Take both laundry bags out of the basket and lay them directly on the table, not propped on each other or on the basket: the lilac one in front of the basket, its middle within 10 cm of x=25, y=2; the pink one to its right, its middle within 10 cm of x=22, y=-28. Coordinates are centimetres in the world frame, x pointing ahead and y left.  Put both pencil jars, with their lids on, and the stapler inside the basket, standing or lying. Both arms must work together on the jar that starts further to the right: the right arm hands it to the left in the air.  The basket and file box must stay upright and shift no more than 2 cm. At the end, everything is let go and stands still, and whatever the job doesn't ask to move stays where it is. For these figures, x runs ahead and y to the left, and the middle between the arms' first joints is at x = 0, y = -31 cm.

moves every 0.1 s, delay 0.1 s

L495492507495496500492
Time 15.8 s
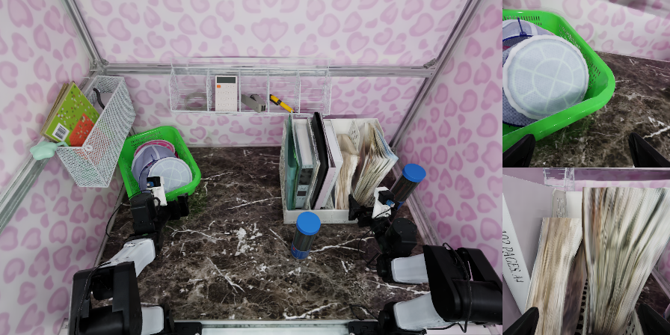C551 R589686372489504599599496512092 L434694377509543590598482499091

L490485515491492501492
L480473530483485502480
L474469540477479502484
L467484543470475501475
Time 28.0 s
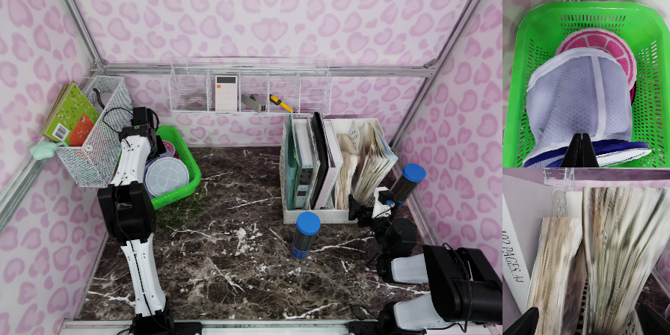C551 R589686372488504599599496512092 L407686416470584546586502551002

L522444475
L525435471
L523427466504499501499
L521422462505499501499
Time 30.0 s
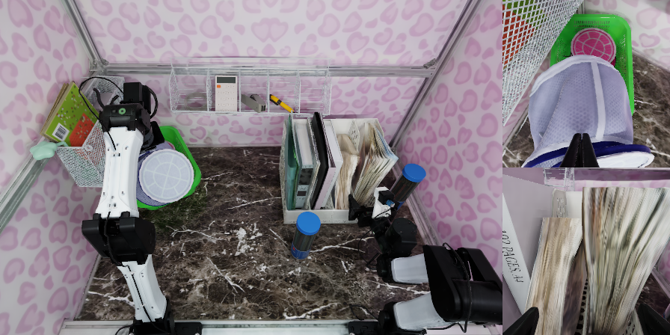C551 R589686372488504599599496512092 L419650390470583547586502551002

L500501503
L500504503
L500504503
L500504503
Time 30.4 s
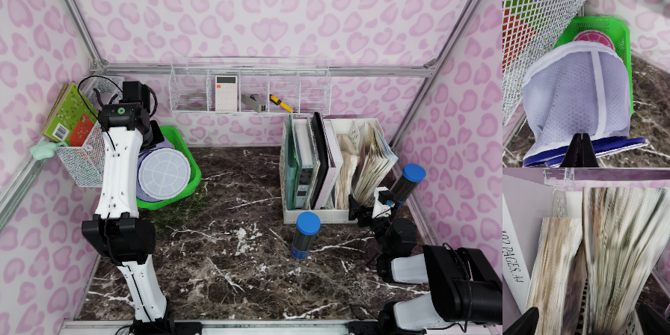C551 R589686372488504599599496512092 L419649391470583547586502551002

L500504503
L500505502
L500503501
hold
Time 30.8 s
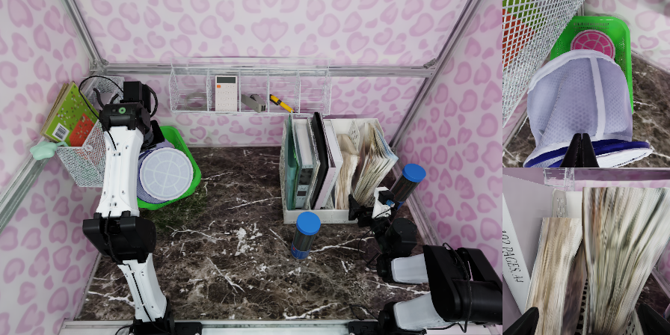C551 R589686372488504599599496512092 L419650391470583547586502551002

hold
hold
hold
hold
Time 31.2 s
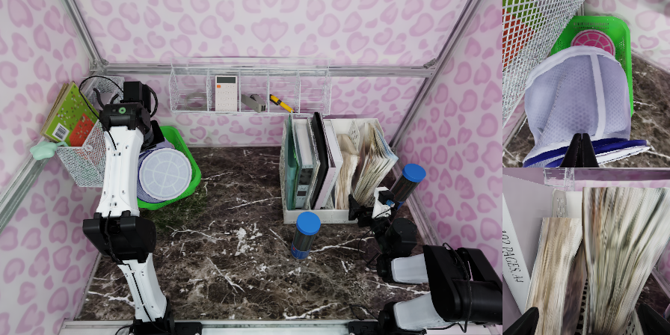C551 R589686372488504599599496512092 L419650391470583547586502551002

hold
hold
hold
hold
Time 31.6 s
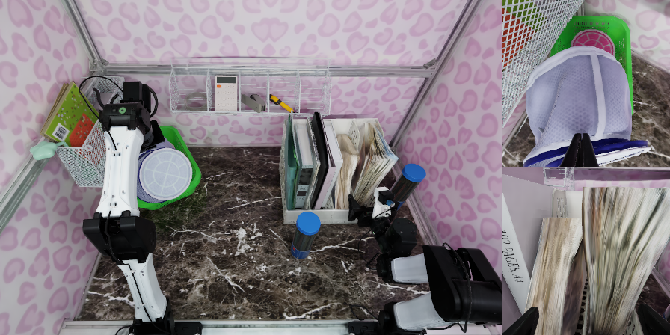C551 R589686372488504599599496512092 L419650391470583547586502551002

hold
hold
hold
hold
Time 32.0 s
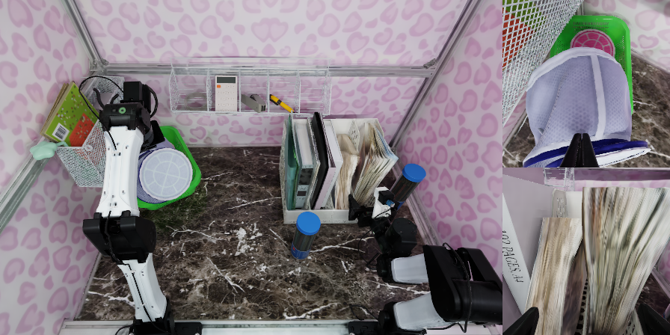C551 R589686372488504599599496512092 L420650391470583547586502551002

hold
hold
hold
hold
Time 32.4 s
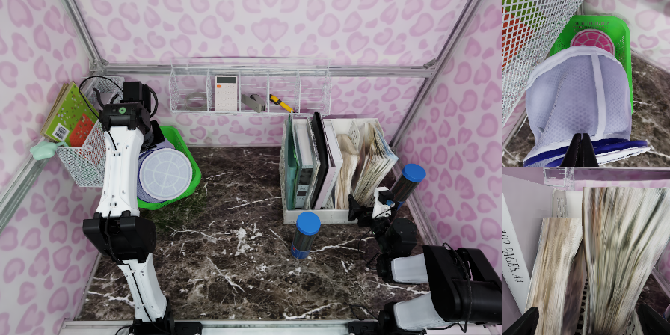C551 R589686372488504599599496512092 L420650391471583547586502551002

hold
hold
hold
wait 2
L503501487
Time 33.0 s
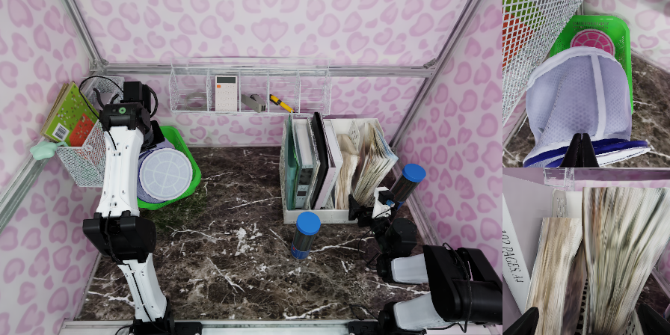C551 R589686372488504599599496512092 L420650391471583547586502551002

L507502475501500501499
L512501452
L517488438508499502499
L518480430511499503499
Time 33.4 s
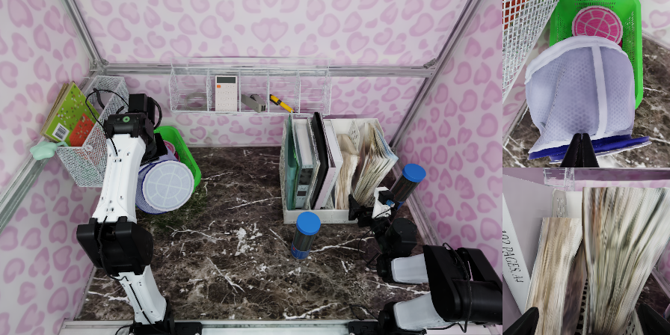C551 R589686372488504599599496512092 L422657381472587540587505550002

L516481429512498503499
L514493431510497503499
L514505432507496503499
L512521439505496503499
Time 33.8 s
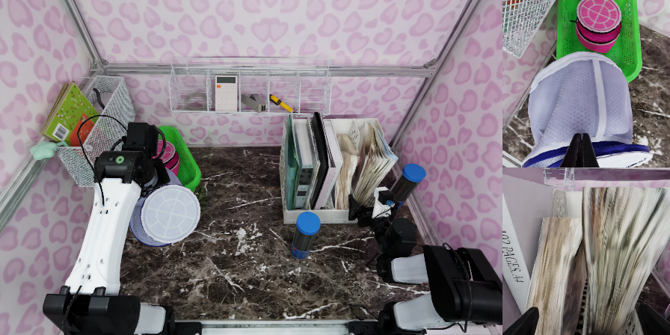C551 R589686372488504599599496512092 L431655354471583548588502548002

L509532445505496503499
L503547456504495502499
L502553466505495502499
L498553481504494501499
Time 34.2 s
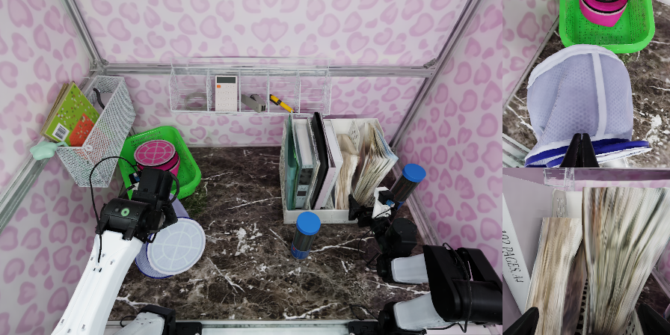C551 R589686372488504599599496512092 L435670335471583547588504548002

L497551492503495499499
L491541508500495497499
L488533519497497494499
L487526526496498493499
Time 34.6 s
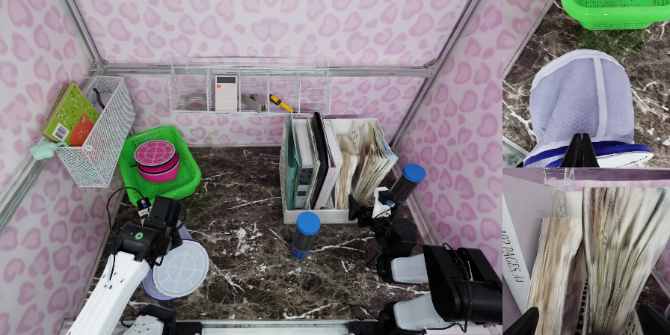C551 R589686372488504599599496512092 L433685332470585542586505551002

L491526527494502492499
L495527523493505492499
L495526519493505493499
L496523517495505494499
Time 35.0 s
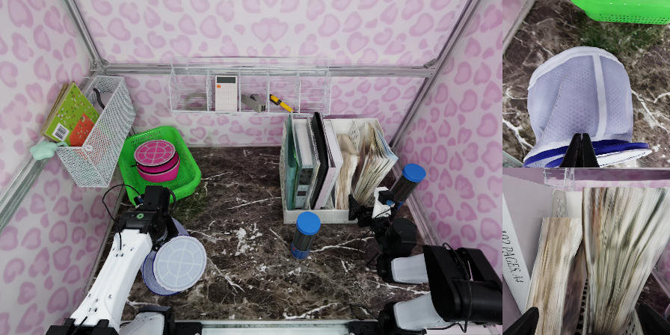C551 R589686372488504599599496512092 L429694339475592531584504555002

L496522515495505494499
L498514511498504496499
L499505507501503498499
L501499504502503499529
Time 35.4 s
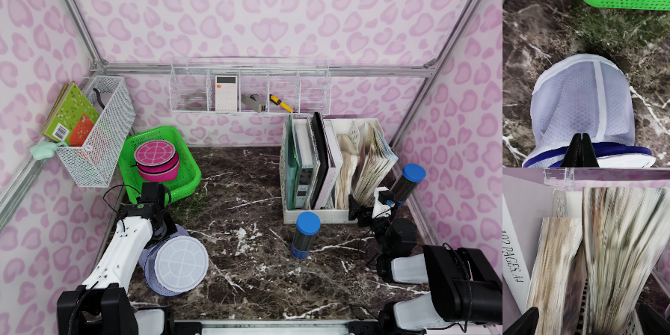C551 R589686372488504599599496512092 L428701343481595525585503553002

L500498502502502500529
L499498501501502500520
L499498500
hold
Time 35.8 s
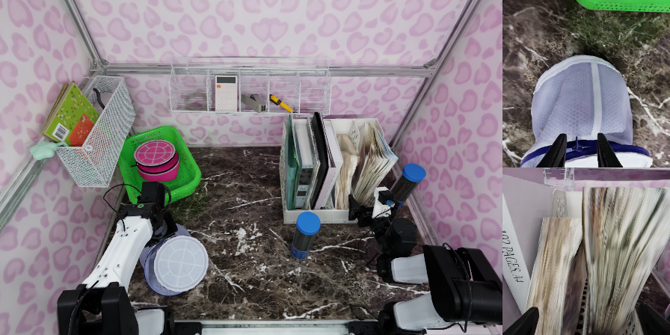C551 R589686372488504599599496512092 L428701344482595526586502552030

hold
hold
hold
hold
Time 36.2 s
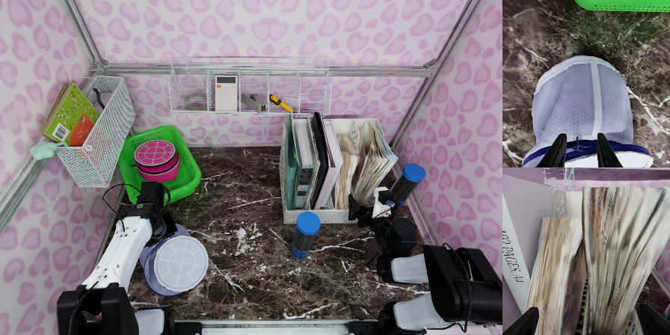C551 R589686372488504599599496512092 L428701344482595527586502551030

hold
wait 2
L502487497
L505472494500501500500
L504463517503512500500
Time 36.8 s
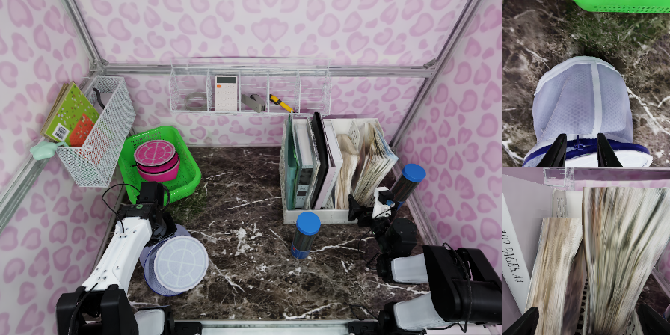C551 R589686372488504599599496512092 L428698343482594527586502551030

L502462540504523500500
L499477562504534501500
L497491574503540501500
L497502581504542501500
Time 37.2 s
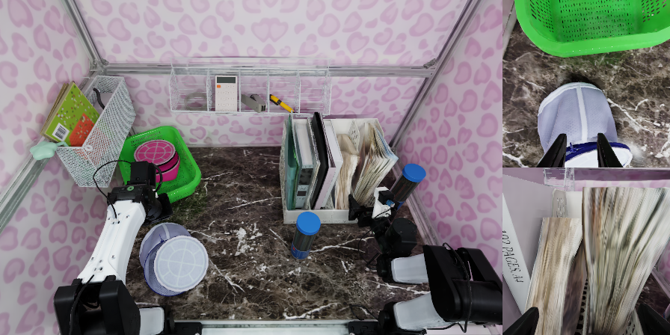C551 R589686372488504599599496512092 L426688359489593536596500529030

L498503587507542501500
L498508589509539501500
L498513588509536500500
L498520586508532500500
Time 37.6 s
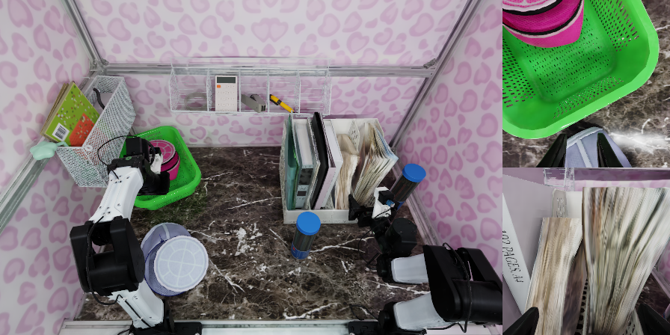C551 R589686372488504599599496512092 L424690383501591541600500498030

L498525584507530500500
L500530576506525500500
L501535568504520499500
L504536551501514498500
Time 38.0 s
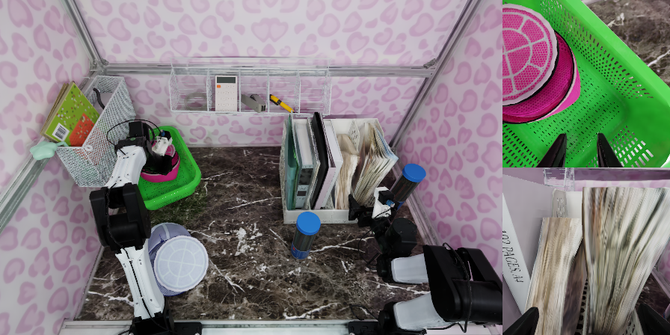C551 R589686372488504599599496512092 L421699414512588547595503470030

L505537539499509498500
L507528519497505497500
L509518507497504497500
L510511499497503497500
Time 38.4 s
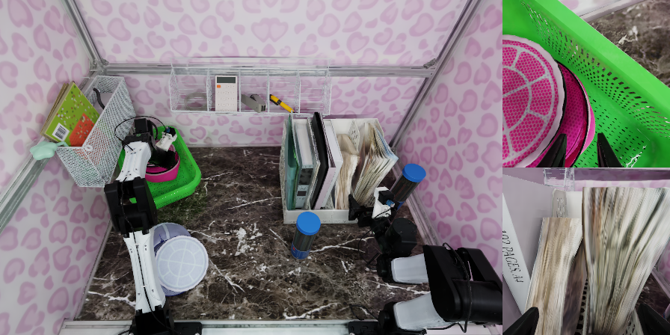C551 R589686372488504599599496512092 L420707424515587546594503465030

L510507499498503497500
L509507500498502498500
L509507500498502498500
L507507500
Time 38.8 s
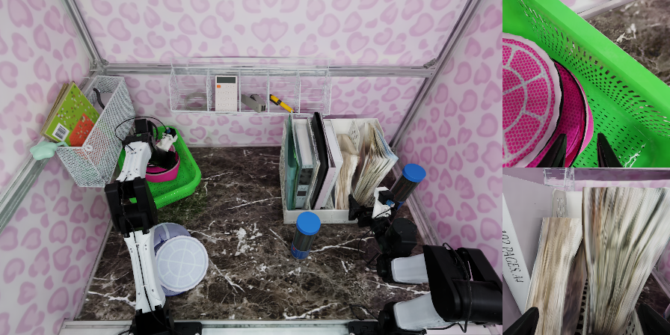C551 R589686372488504599599496512092 L420707424515587546593502464030

L504508500
L503507500
L503504500
L502500500
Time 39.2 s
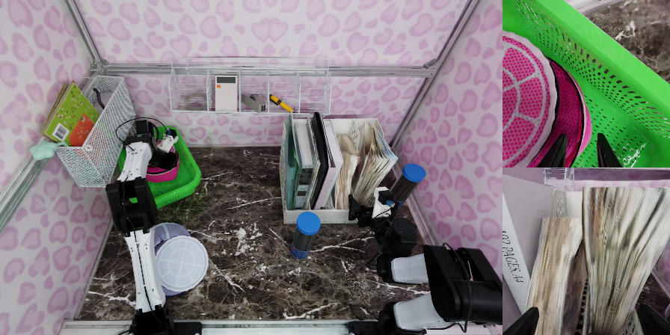C551 R589686372488504599599496512092 L421709423517588544593500464030

L502498501
L501498501
hold
L499498500
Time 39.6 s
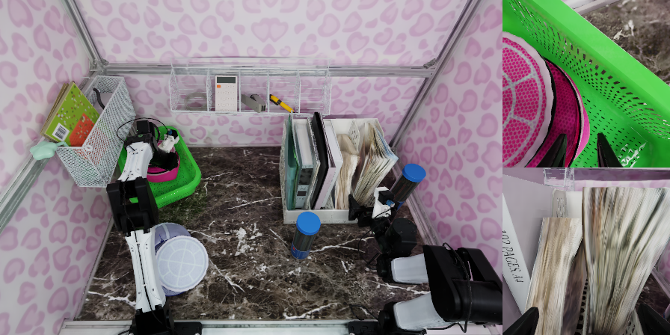C551 R589686372488504599599496512092 L421709424517588544593500463030

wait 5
L501508504
L502517507
L503524509
L504531509
L504535507
L503535506
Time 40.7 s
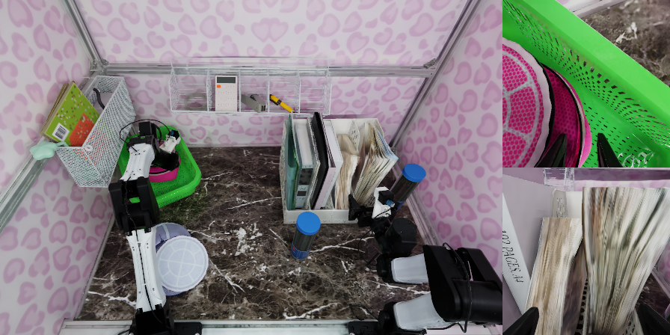C551 R589686372488504599599496512092 L422713426517587545593501462030

L501527504
L500520502
L500514500
L500513499
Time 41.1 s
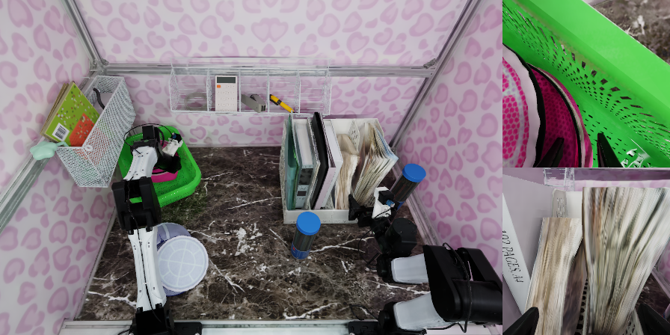C551 R589686372488504599599496512092 L423717427518587546592501462030

L500513499498499499470
L500512499498499499470
L500512498498499500486
L499511498498499500488
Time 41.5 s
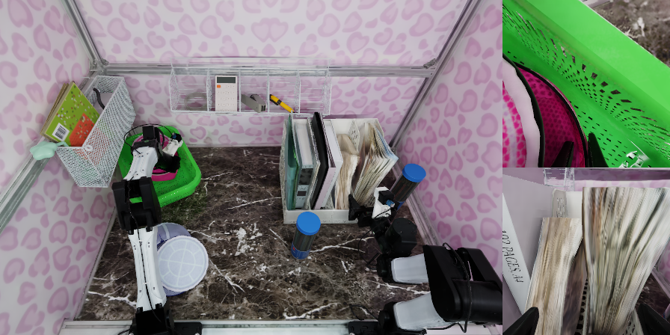C551 R589686372488504599599496512092 L423717428518587546593501462013

L499511498498499500489
L499511497498499500489
L501499493
L503487488
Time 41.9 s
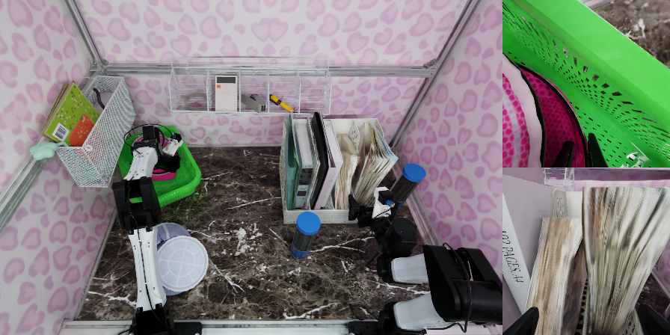C551 R589686372488504599599496512092 L423717428518587547593501463013

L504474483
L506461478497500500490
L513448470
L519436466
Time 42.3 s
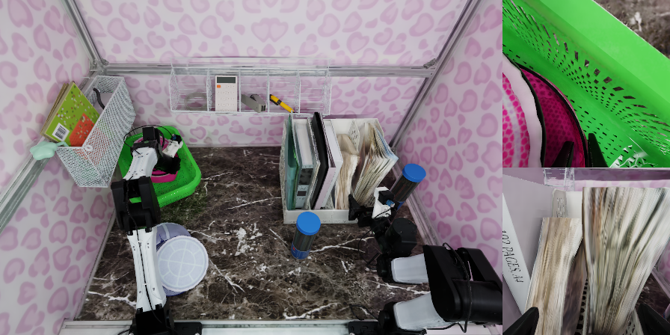C551 R589686372488504599599496512092 L424717424518588543593499463013

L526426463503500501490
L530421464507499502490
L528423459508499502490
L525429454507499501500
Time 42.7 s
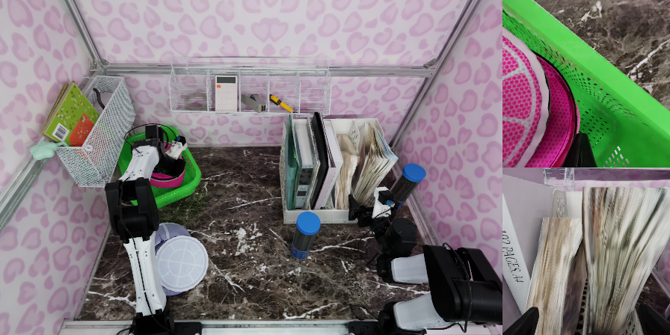C551 R589686372488504599599496512092 L432706411519590539592498462000

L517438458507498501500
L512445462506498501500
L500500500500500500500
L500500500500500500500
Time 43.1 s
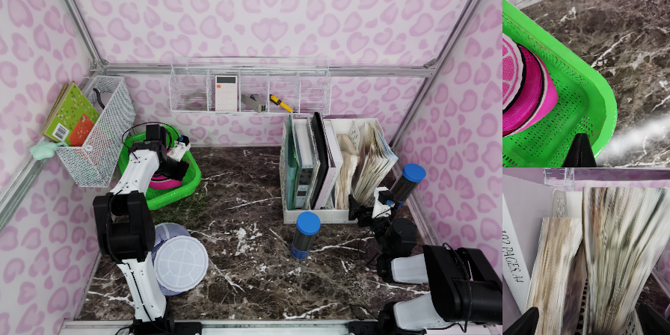C551 R589686372488504599599496512092 L439693398518589542592500461000

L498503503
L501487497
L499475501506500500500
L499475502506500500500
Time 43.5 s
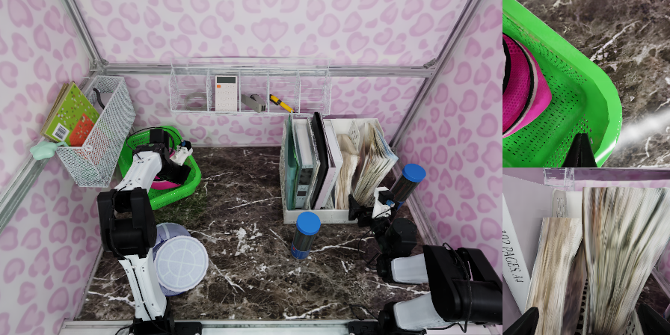C551 R589686372488504599599496512092 L439700398518591537592497461000

L493471510507500501514
L487467519508499502512
L481469530509499502522
L474479536508499503513
L472503531503499502510
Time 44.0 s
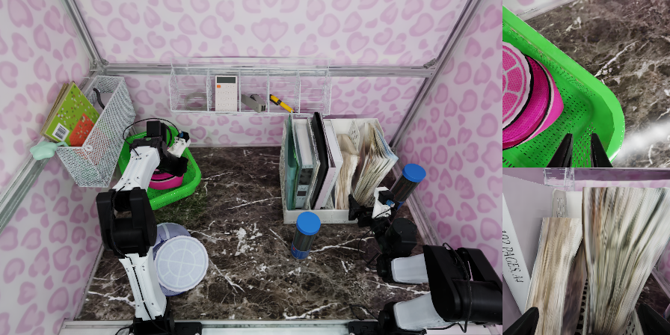C551 R589686372488504599599496512092 L435692407517587546593502462025

L475518525
L481521519
L485517518
L489503513503502501500
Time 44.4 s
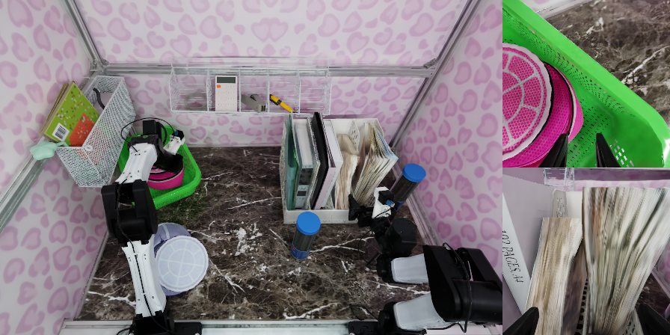C551 R589686372488504599599496512092 L429703413516589542593501463028

L492492511505502501500
L495486508506501500500
L496485508506501500500
L496485507505501500500
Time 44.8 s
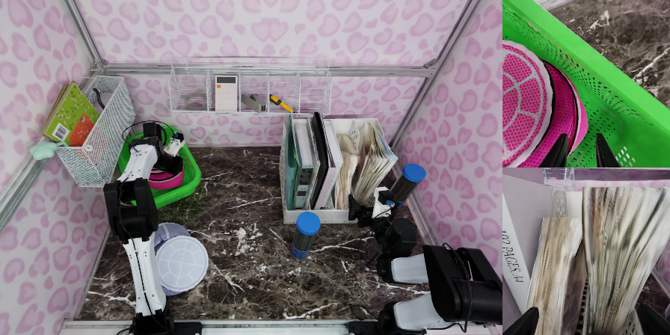C551 R589686372488504599599496512092 L428705415515589543593502463028

L496486505504501500500
L497486504504501500500
L498489503
L500492501
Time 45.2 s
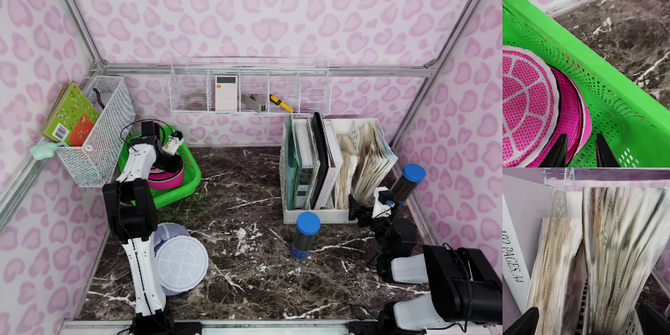C551 R589686372488504599599496512092 L427703416516588545593503463028

L501492501
L500492501
L500492501
L500493501
L500494501
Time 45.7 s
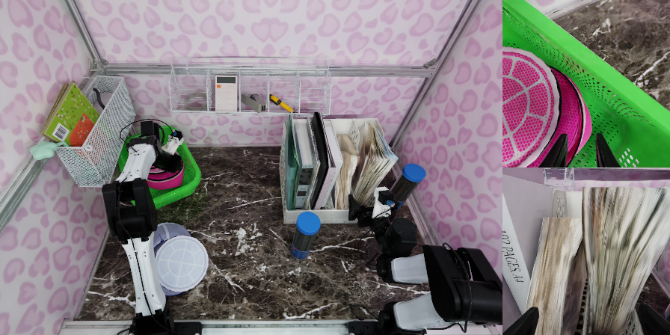C551 R589686372488504599599496512092 L428703416516588545592503462028

L500494501
L500496501
hold
hold
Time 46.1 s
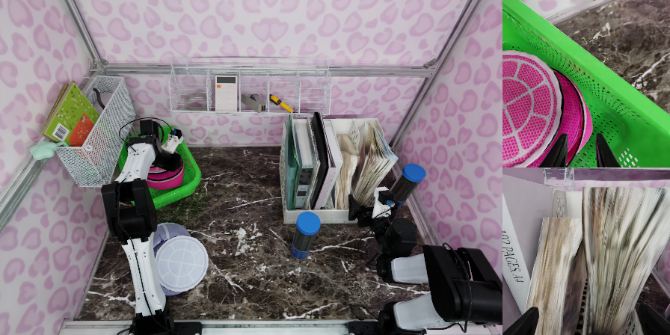C551 R589686372488504599599496512092 L427701416516587546592503462028

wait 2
L500513499497499500500
L501525498496499499500
L502538499494499499500
L502550499493499499500
L503558499492499499500
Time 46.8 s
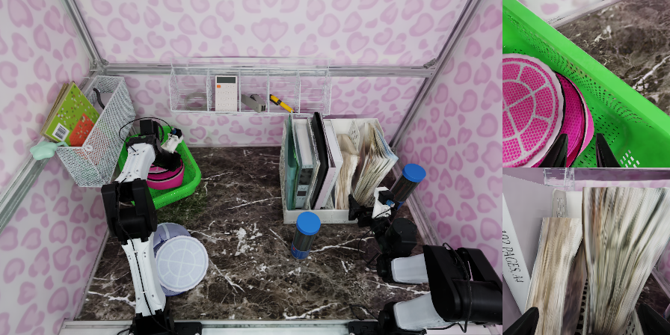C551 R589686372488504599599496512092 L427702418515586548592504462028

L504564498491499499500
L505561498492499499500
L504555499493499499500
L503544498494499499500
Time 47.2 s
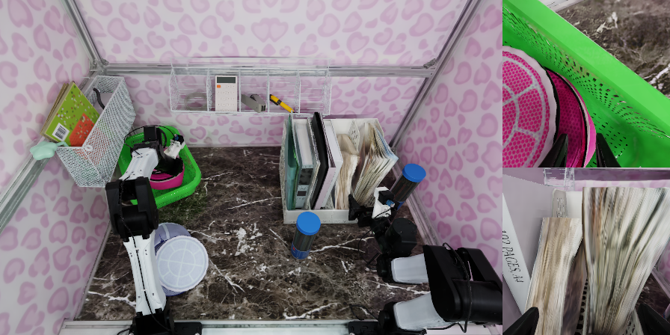C551 R589686372488504599599496512092 L427711418516587546592503462028

L503537497494499499500
L503533494493499499500
L503532493493498499500
L504532493493499499500
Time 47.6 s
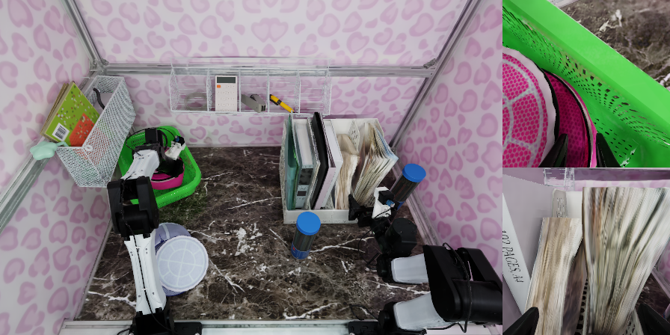C551 R589686372488504599599496512092 L427713420516587547592504462028

L503532492493499499500
L503530492493499499472
L503521493494499500472
L501511496497500501486
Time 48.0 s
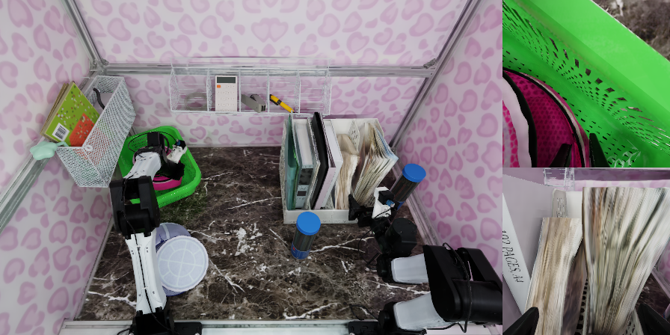C551 R589686372488504599599496512092 L428718419518588544593500463015

L499512495497499502487
L499512495497500501488
L499511495497500501488
L500501494497500501490
L500491492497500501490
L501480491497500501490
L502468489497500501490
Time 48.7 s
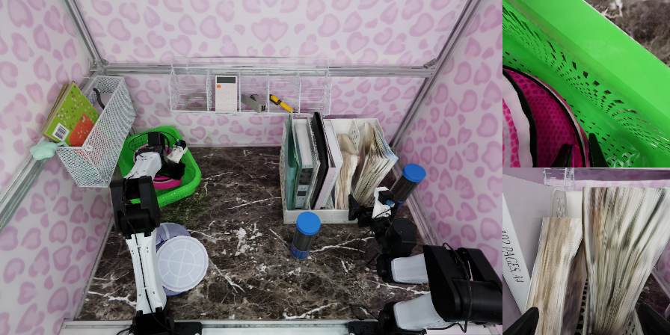C551 R589686372488504599599496512092 L428718419517588544593500463014

L503456489
L504445490
L509432492503500500490
L513421494507500500490
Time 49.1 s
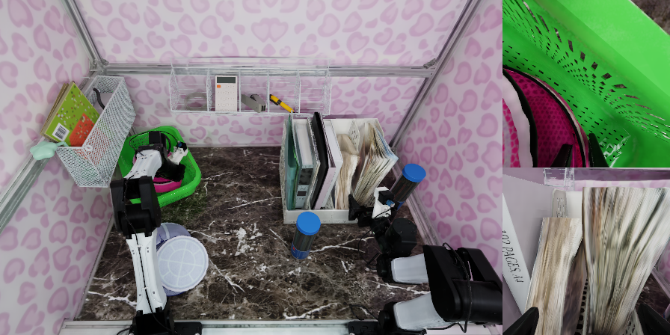C551 R589686372488504599599496512092 L429717414516592535593498463014

L517414491508500500490
L519410488510500500490
L519414481510500500490
L519420472509499500490
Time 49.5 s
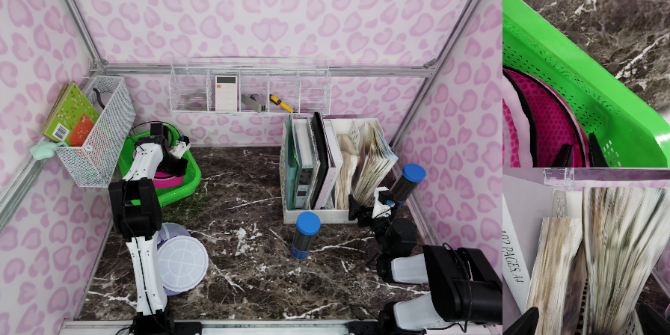C551 R589686372488504599599496512092 L434705410516592535593499462014

L516432467507499499490
L514443465506499499490
L508455477506499499490
L504464487506499499490
